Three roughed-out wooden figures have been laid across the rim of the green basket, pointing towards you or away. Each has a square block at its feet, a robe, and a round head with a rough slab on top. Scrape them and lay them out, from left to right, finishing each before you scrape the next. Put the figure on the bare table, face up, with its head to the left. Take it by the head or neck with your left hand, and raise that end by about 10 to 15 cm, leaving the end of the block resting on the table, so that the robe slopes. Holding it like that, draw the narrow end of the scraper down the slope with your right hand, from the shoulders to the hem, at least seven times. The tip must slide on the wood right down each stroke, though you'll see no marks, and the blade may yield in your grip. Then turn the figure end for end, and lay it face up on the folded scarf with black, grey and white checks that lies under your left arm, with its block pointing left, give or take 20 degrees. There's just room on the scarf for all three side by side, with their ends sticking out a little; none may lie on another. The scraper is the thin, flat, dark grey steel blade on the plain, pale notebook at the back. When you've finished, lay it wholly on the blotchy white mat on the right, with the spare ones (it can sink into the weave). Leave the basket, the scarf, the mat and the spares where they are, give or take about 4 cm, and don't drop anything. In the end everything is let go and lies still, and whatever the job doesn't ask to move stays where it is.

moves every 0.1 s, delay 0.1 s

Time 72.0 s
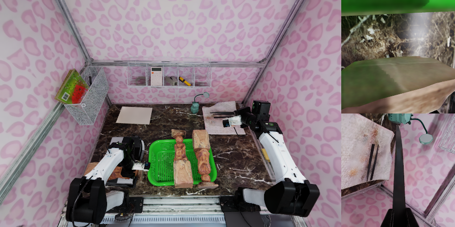C549 R590654384490557581468421552015 L445711318513598488498488401052

L506500489495499497490
L505499490495499497490
L504499491496499498490
L502498493496499499490
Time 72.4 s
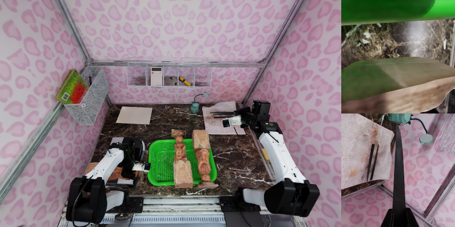C549 R590654384490557581468421552015 L446712317516598486497486401052

L501498495
L499498497
L498499498
L497499500
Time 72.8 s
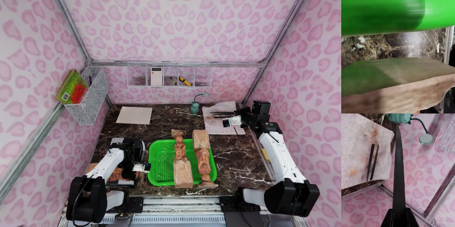C549 R590654384490557581468421552015 L447712315518597483497483401051

L497499501
L497499501
L497499501
L496499501
